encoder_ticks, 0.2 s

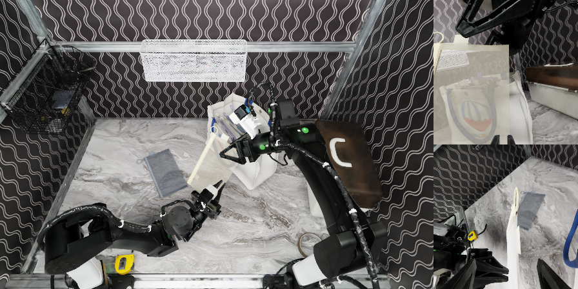R joints 15 86 92 -58 -49 -14, 311 -95 318, 20 83 -52, 78 -46 -43, 69. L joints -66 98 35 67 -28 12, 254 -71 207, 79 -61 7, -59 -79 -18, 10. Camera -129 -55 885, 63 0 -78, 0 -100 0
2214,3030,3100,1389,1493,1891,69,1293,3160,2449,2816,1727,2189,10

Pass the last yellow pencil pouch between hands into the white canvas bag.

2240,3031,3067,1469,1535,1950,28,1293,3160,2449,2815,1727,2189,0
